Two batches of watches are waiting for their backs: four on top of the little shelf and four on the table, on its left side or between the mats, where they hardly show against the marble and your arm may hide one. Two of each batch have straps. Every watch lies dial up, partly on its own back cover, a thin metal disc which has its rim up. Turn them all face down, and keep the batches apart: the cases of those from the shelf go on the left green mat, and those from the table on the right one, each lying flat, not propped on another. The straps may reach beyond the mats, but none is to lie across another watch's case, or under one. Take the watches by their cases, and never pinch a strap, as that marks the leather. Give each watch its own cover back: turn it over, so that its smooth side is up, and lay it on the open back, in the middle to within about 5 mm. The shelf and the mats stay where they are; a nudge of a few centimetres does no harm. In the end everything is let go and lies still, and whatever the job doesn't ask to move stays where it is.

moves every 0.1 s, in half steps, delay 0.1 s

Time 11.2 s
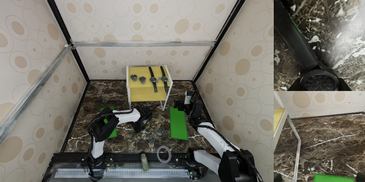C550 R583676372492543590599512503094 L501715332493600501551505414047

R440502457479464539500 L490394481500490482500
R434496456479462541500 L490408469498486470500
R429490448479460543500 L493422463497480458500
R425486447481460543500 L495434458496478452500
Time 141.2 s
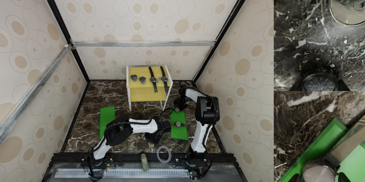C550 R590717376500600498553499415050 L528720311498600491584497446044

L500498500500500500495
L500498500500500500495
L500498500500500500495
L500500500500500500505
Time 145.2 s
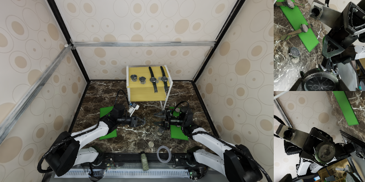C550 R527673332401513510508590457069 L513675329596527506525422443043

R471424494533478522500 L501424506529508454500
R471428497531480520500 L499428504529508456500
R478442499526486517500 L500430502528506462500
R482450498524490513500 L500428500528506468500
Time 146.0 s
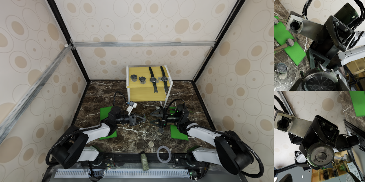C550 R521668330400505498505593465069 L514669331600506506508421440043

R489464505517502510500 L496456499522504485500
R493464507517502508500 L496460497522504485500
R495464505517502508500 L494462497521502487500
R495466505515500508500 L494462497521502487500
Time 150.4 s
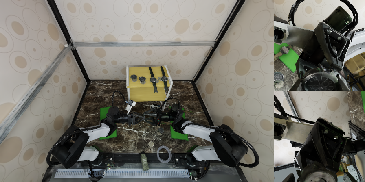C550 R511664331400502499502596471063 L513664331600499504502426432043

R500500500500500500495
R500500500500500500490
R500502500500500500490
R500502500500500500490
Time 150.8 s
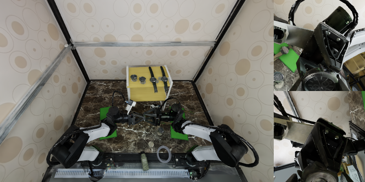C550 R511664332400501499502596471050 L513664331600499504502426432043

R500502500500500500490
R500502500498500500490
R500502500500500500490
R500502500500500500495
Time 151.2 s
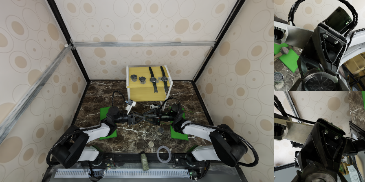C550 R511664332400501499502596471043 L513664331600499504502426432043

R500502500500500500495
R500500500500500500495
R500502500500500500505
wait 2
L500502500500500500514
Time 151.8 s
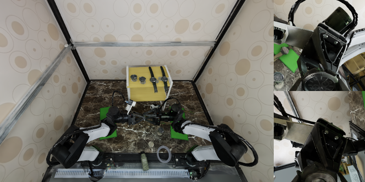C550 R511664332400501499501596471043 L513664331600499504502426432043

L500502500500500500511
L500502500500500500507
hold
hold
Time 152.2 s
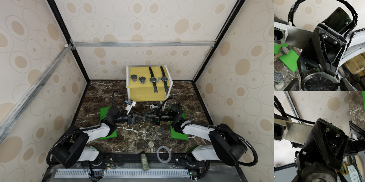C550 R511664332400501499502596471043 L513663331600499504502427432054

hold
R514500498 L488502499
R528500499 L476502499
R547506502500504496500 L468508498500500504500
R561510503501508494500 L465516490501504506500
R563522502502516488500 L486538482502510520500
R559538505502524480500 L507558477502514534500
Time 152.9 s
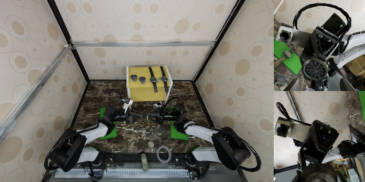C550 R519664335400502506500596473043 L508661333600498507504430428054

R558554511498530470500 L523566475503516544500
R561564521497536462500 L531562474508518549500
R566574526497538456500 L529568470509516553500
R570580528494538452500 L524578467509514557500
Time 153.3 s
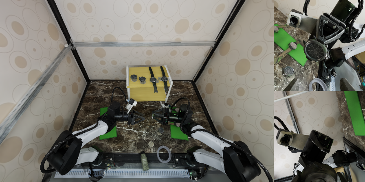C550 R528668337404514523508597476043 L514665331599517500510437423054

R570576526494536448500 L518586464507514560500
R572568525493532446500 L514588464508514562500
R572556525495526444500 L509590463508512562500
R574552525495522442500 L505588461510512561500
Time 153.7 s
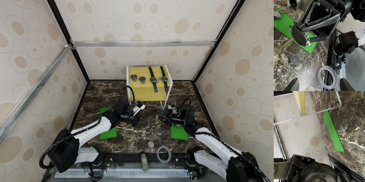C550 R538677342415536539526592471043 L519672326591540495519448417054

R575552521493518440500 L501582458512512561500
R577556517490514439500 L499578460512512561500
R578558514486510439500 L495574460514512561500
R580558512484506437500 L493574461514512561500
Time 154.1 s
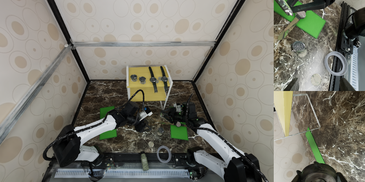C550 R548683348433558546547581466043 L522680320578562493523461411054

R580554510482502440500 L487574461514510561500
R582550508480498440500 L485574462514510561500
R583548506477494440500 L481572462514510561505
R583548506475492443500 L479572462514510561505
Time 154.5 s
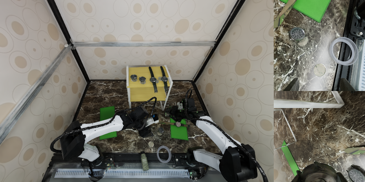C550 R559690353453578542567562460043 L525688314560580495524475406056

R583546504471488445500 L477570464516510561500
R585546500469484445500 L474568465516510563500
R586544497465482448500 L472566469516508561500
R586544495462478450500 L469562474515508559500
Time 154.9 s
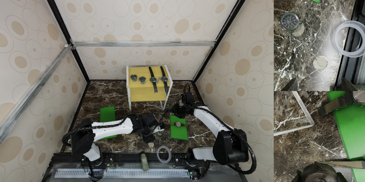C550 R571696358474591531583538458043 L527695309540592499521490403059

R584542492458476455500 L465560480512504547500
R579540488456474457500 L466556484507502537500
R568538481457476463500 L468552488503498528500
R557534475460478469500 L472550489501498522500
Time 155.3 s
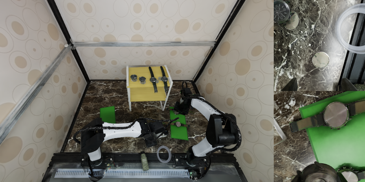C550 R581703363492598515592513464043 L527702307526596504519499402059

R542524467467484478500 L474540489498496518500
R530522464474490487500 L477542491496496515500
R518522464479496493500 L477544491496496515500
R512524466481498496500 L474548489496498515500
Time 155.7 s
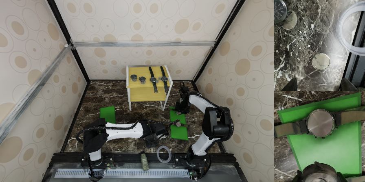C550 R586706363499600508595503469044 L528704307526596505518500402059

R510528467484500498500 L470550488494498517500
R508528467484500498500 L470548488494498517500
R508530465484500498500 L472548487494496517500
R508532465484500498500 L470548488496496517500
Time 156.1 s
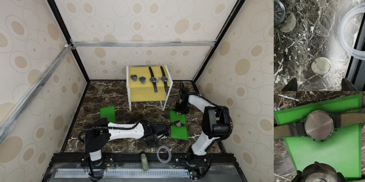C550 R586708363500600507595502470044 L529706307526596505518500402059

R508534465484500500500 L468550488496496517500
R508526465484502500500 L466544486494498517500
R506520465484502500500 L468538486494498517500
R506514465484502500500 L468534486494498517500
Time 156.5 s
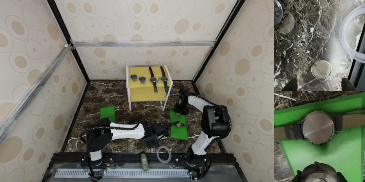C550 R586711363500600507595502470044 L529709307526596505519500402059

R506514463484502500500 L466532486496498517500
R505514461482502500500 L466532486496498517500
R505514461482502500500 L466532486494498517500
R506512463484502500500 L468528488494498517500
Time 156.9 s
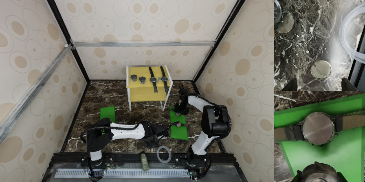C550 R586711363500600506595501470044 L528710307525597505519500402059

R504508469486502500500 L475520491496498513500
R502504480490500499500 L481510494497498508500
R499500490 L489504495
L496500499
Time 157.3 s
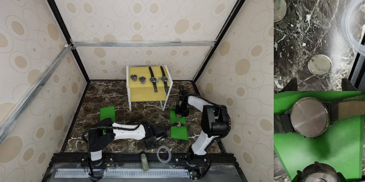C550 R587713359501600500595499469044 L525713305519598503520499402059

hold
R499496504
R501498506
R501498506
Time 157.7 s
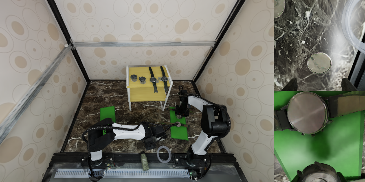C550 R587713358501600499595499469044 L525713305518598503520499402059

R501498506
R499498506
R501498506
R501498506
R501498506
R501498506
R500498504
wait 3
R500508500502500500507 L502504502
R500516500 L504508501
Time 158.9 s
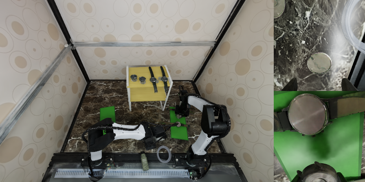C550 R587713359501600500595499469044 L525713305518598503520499402059

R500526500 L506518503
R500538496 L506526503
R501534490 L504524503
R501532490 L502526504
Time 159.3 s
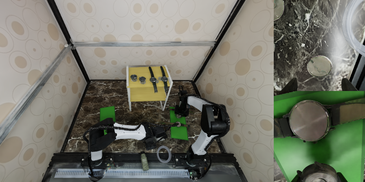C550 R587716360501600501595499469044 L526715306519598503520499402059

R501524492 L502526504
R499522492 L500526502
R499520488 L500528502
R501516488 L500526502
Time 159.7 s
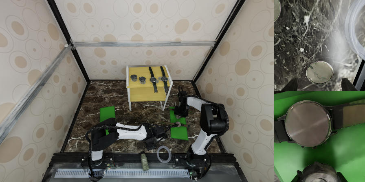C550 R587717360501600502595500469044 L526717306519598503520499402059

R501514488 L500526502
R501512488 L498524502
R500512486 L498524502
R501510488 L498520502500500500495
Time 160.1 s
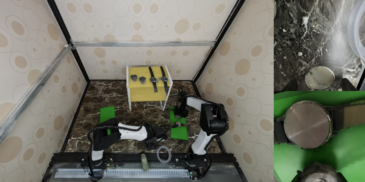C550 R587718360501600501595500469044 L527720306519598503520499402059

R501506492 L498516500500500500495
L496512500500500500495
L496510500
L494510501
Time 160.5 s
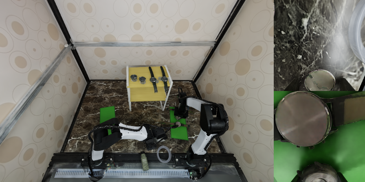C550 R587719359501600501595499469044 L528720306520598503520499402053

L494510501
L494510501500500502495
L494510501500500502495
L494510499500500502494
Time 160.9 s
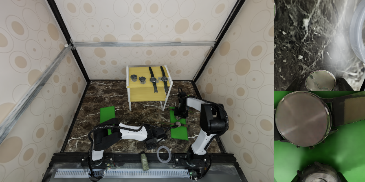C550 R587719359501600501595499469044 L527720307520598504520500402049

L494508497498502502494
L494508497498502502494
L492510497498500502494
L491508495499500504494
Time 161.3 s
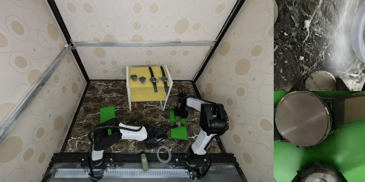C550 R587719359501600501595499469044 L528720307521598505520500402041

L491508495499500504494
L491508495499500504494
L492508497499500504495
L490508497499500504495
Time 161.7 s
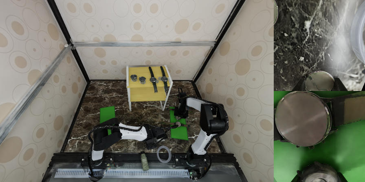C550 R587719359501600501595499469044 L528720307521598505520500402039

L492508497499500504507
L492508497
L490508497
L492508497
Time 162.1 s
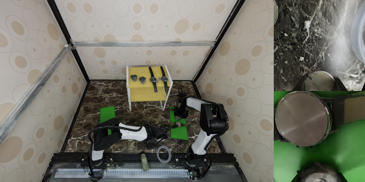C550 R587719359501600501595499470044 L528720307521598505520500402039

L492508497
L492508497
L492508497
L490508497
R498500500500500502514 L490508497
R500500500500500500511 L492508497
R498500500500500500506 L491508495
L492508497
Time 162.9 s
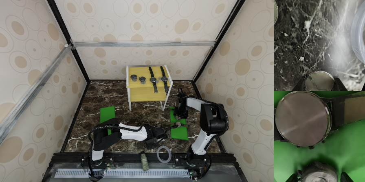C550 R587719359501600501595499470055 L528720307521598505520500402039

L492508497
L490508497
R500486500 L490498497
R500472500 L492488497
R500446502 L491468495
R501420508 L492450497
R488408501511506507500 L494426499498500500500
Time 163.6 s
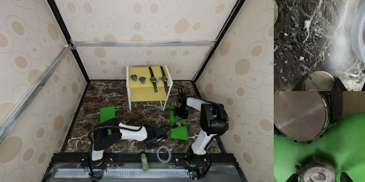C550 R587716358501600498595498470055 L527720306518598504520500402039

R476410487515510510500 L500406502
R459430465519516520500 L510394515498496480500
R448448452522522530500 L511396523496494468500
R437464447523524537500 L506406530493492461500
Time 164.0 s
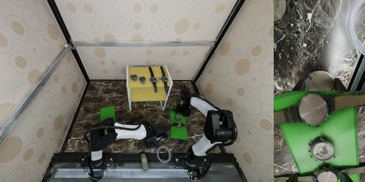C550 R584704354496600508593507465055 L526711307521598503522498402039

R435464460527526541500 L502416530491492457500
R430462474532526544500 L503424526490494453500
R429460483532526548500 L511424525490494449500
R430460485531524553500 L517420524491494447500
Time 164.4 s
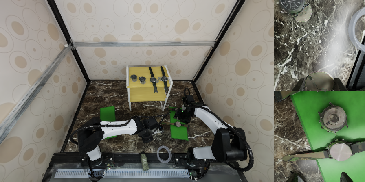C550 R576701344480596521586527456055 L522703313537593501529489405039

R430458487531520555500 L521416524493496444500
R428454487529516557500 L521414524493496442500
R426450487527514557500 L521412524493496442500
R426446489525510559504 L521410524495494440500
